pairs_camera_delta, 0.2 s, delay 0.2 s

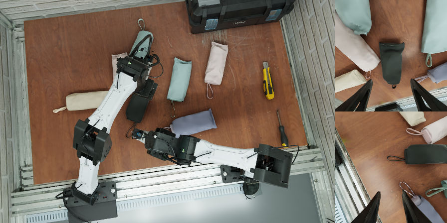R -56 111 1087, -48 -3 88, 37 -92 17, 46. L -106 -81 1115, -2 19 98, 93 36 -5, 78. Camera 1193, 1 -18 -98

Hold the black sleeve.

R: position x=+0 y=+0 z=+0 grip=-1 | L: position x=-2 y=+9 z=+25 rotation rx=+0.6 ry=+0.0 rz=+0.0 grip=-10
